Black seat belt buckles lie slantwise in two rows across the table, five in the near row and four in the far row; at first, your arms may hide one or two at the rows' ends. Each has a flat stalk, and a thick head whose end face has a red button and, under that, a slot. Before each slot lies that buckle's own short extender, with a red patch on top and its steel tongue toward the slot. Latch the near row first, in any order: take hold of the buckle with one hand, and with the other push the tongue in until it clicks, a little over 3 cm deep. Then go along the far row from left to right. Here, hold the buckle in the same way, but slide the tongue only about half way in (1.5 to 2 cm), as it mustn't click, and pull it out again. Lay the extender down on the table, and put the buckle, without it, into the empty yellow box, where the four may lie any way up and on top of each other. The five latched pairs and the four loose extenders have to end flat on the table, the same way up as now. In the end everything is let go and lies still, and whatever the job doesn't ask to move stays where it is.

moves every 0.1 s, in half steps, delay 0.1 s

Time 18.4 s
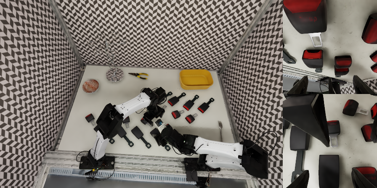C559 R521726321453573550574502567072 L520724339526593476574496567072

R504530495500504496500 L388526567527490536500
R510528494499504494500 L399522561526490534500
R517530493498504492500 L407526554526492534500
R520530491497504490500 L411530550524492535500
R522532490497502490500 L413534549524492535500
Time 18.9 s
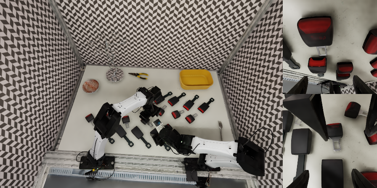C559 R519726322451570551575504566072 L515725341526594478573496568072

R524534489496502489500 L414534550524490535500
R525534488496502489500 L414536550524490535500
R521530488496502489500 L415530549524490535500
R516520491498502492500 L417528549524490535500
R511512496497502495500 L417526549522490536500
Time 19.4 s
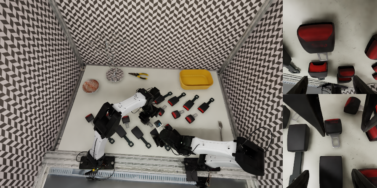C559 R521729321454572551575502566072 L515728342526594479573495568072

R508508498 L416524547521490534500
R504504500 L417522544521490534500
L417524544522490536500
L417522544520490537500
L419520543520490537500
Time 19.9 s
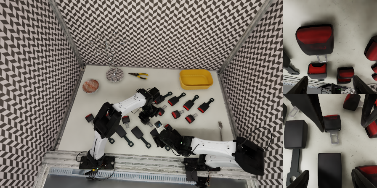C559 R522730321455574551576501565072 L514729343526594479573495568072

L424518540521492534500
L435514532519494530500
L451508523517498527500
L464506522516500521500
L473506522514500517500
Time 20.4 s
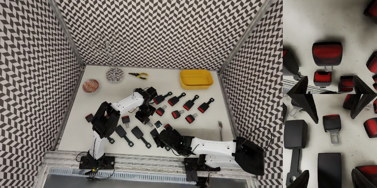C559 R522731321455574551576501565072 L507730345518597484571499570072

L478506519512500514500
L484504516510500510500
L488502511507500508500
L495500507
L497500504
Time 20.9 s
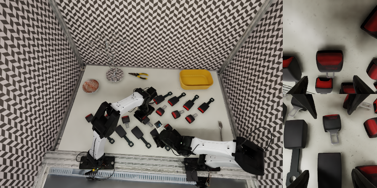C559 R522731321455574550576501565072 L504731347512599488571499570072

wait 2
L503500501
L503498501
L503498501
L503500501
hold
L503498501
hold
R499508498 L504508500
R497516499 L504516500
R497526499 L504528500
R498530501498500501500 L504538500
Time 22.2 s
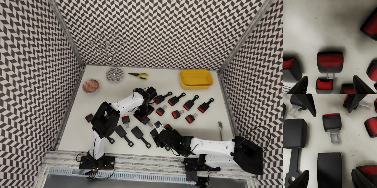C559 R522733321456575550576501565072 L504731348512599489571499570072

R497524499 L501544497497498499500
R494516501 L500546496
R493514499 L501544497
R494510501 L501540497
R496510500 L501542497
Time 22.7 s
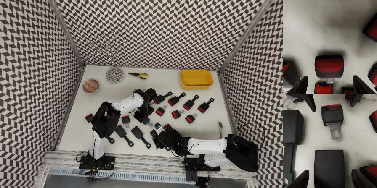C559 R522738320457575549575500566072 L504734348514599490571497570072

R494510501498502505500 L500546496
R496514500 L499548494495496503500
R497512499 L499544494495498503500
R499506498 L499538494495498503500
L499534494495498503500
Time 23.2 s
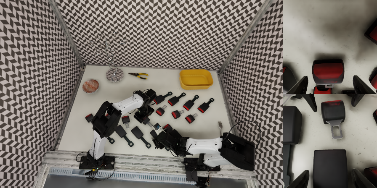C559 R522740321456575549576501565072 L505736348514599491571497570072

L497532495495498503500
L496532493496498505500
L496532493496498505500
L496528493496498505500
L500516496
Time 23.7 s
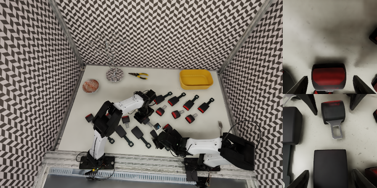C559 R522740320456575549576502565072 L504740348512599489571499571072

L502506499
hold
hold
hold
hold
